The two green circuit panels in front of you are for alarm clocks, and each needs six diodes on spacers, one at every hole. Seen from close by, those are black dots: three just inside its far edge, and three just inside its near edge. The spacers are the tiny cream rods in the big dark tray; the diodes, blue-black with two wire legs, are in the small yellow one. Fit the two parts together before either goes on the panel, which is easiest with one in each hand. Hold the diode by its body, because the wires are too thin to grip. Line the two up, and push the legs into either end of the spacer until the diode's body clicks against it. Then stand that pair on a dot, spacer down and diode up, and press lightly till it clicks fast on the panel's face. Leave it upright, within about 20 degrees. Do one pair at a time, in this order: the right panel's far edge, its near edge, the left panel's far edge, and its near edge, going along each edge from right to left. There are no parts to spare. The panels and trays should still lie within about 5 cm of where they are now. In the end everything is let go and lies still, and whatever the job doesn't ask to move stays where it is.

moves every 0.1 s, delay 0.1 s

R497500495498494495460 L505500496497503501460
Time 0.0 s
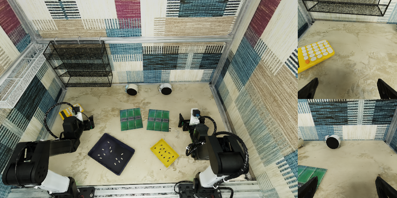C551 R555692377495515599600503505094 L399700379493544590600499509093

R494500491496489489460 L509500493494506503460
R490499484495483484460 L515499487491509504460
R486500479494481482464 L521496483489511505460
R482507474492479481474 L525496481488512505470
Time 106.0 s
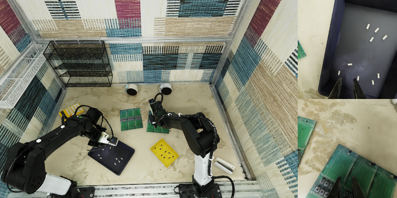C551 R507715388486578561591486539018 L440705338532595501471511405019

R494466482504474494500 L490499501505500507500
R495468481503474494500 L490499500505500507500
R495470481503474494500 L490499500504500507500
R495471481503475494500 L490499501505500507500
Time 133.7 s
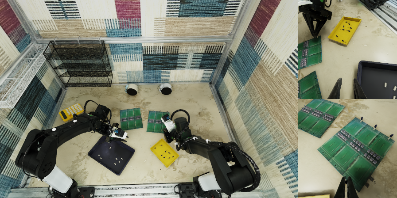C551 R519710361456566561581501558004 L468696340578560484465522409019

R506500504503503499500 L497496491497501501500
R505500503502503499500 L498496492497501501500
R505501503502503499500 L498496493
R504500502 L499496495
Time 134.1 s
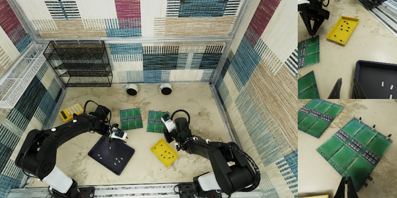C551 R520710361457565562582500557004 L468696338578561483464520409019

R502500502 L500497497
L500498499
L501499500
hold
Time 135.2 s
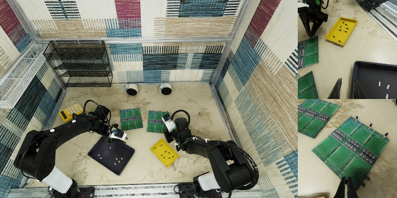C551 R521711362459565563584499555004 L467695338577561482464519409019

R498499500
R498499500
R498499500
R498500500
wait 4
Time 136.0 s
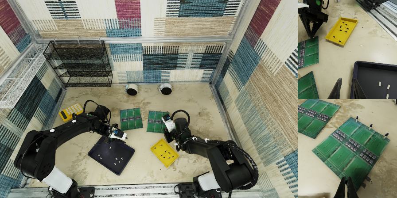C551 R521711362459565563583499555004 L467695338577561482464520409019

hold
R500504499499499500500
R501508498497499499500
R502510497497499499500
R501509498497499499500
R500509498
R500509498498499499500
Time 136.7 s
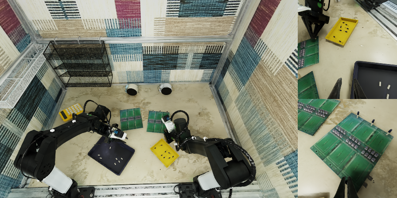C551 R521714362459568561583500555004 L467695338577561482464520409019

R500509498498499499500
R501509497497499499500
R502509497497499499500
R502506497
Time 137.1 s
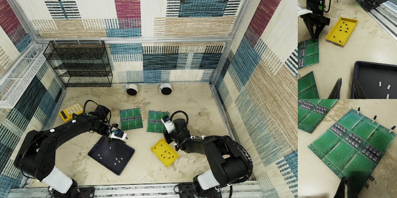C551 R521716362460569560583501555004 L467695338577561482464520409019

R501504497
R500504497
R500504497
R500504497
R501504497
R500504497
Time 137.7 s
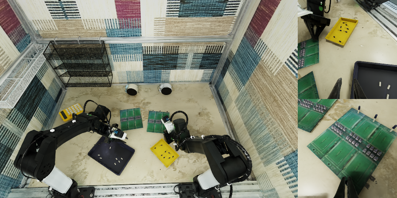C551 R521716362460569560583500555004 L467695338578561482464520409019

R500504497
R500504497
R500503497
R500503497
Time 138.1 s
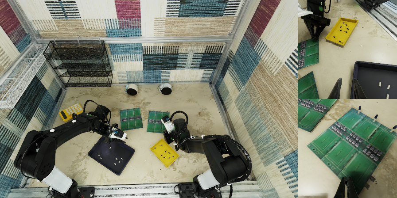C551 R521716362459569560583500556004 L467695338578561482464520409019

R500503497
R500503497
R500503497
R500503497
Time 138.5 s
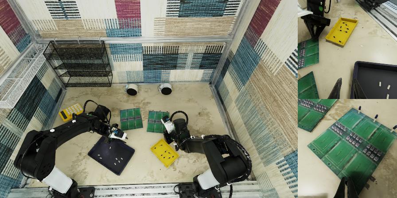C551 R521716362459569560583500556004 L468695338578561482464520409019

R501503497
R501503497
R501503497
R500503497
R500503497
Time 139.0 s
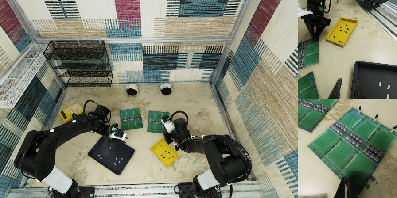C551 R521716362459569560583500556004 L468695338578561482464520409019

R501503497
R501503498
R501503498
R501503498
R501502498
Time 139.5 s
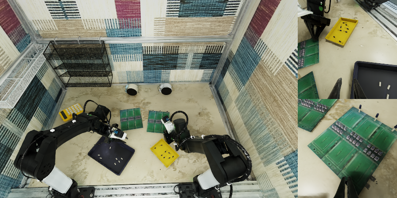C551 R521716362459569560583501556004 L468695338578561482464520409019

R500502498
R501502498
R501502498
R500500499500500500515 L498501498502501503500
R499498500500500500515 L497501497503502505500
R500494502502500501509 L494501495504502508500
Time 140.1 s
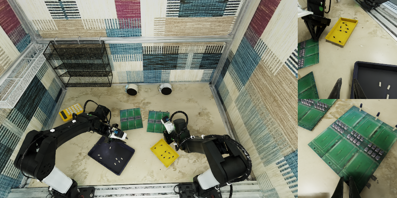C551 R521719360459572556582503557018 L468695337577561482463520409019

R499482510508501502500 L491502494506502511500
R498472512511501504500 L488502493507502512500
R496461514514501505500 L487500492508503512500
R496452516517501506500 L486499493508503513500
